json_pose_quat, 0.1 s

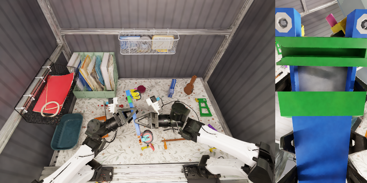R 168 58 333, 4 100 -6, 43 -8 -90, 76. L 210 75 351, 41 -87 26, -43 7 90, 88. Camera -107 67 894, 63 -1 -78, -2 -100 0
{"right": {"position": [0.168, 0.058, 0.333], "rotation": [0.664, -0.715, -0.145, -0.164], "gripper": 0.076}, "left": {"position": [0.210, 0.075, 0.351], "rotation": [0.732, 0.606, 0.021, 0.311], "gripper": 0.088}}

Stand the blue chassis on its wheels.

{"right": {"gripper": 0.035}, "left": {"position": [0.210, 0.076, 0.351], "rotation": [0.734, 0.602, 0.018, 0.314], "gripper": 0.089}}
